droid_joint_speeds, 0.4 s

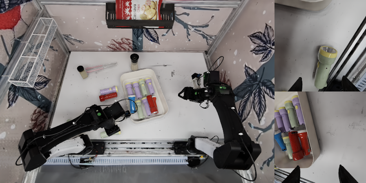R joints -3 69 61 -62 -24 6, 259 -250 185, 33 40 -86, 0 -91 -42, 60. L joints -56 63 46 -63 1 7, 106 148 106, 8 -12 -99, -88 -47 -1, 59. Camera -90 32 911, 46 -2 -89, 0 -100 2

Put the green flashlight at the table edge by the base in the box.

[0.00, 0.00, 0.00, 0.00, 0.00, 0.00, 0.35, 0.07, -0.23, -0.21, -0.02, 0.00, 0.21, 0.34]
